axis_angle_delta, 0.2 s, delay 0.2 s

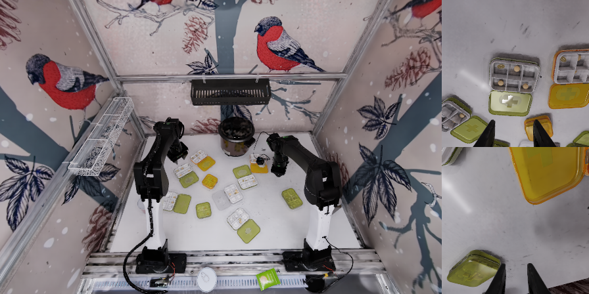R 384 -250 74, 0 -19 -98, 91 -40 7, 21. L 446 269 121, 4 -1 -100, 65 -76 3, 36. Camera -118 50 887, 65 0 -76, -1 -100 -1

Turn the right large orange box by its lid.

right position: 3.7 4.8 -0.2; rotation: 0.29 0.03 0.96 33.6; gripper: 2.0
left position: 0.0 0.0 0.0; rotation: 0.21 0.92 -0.32 0.1; gripper: 3.6
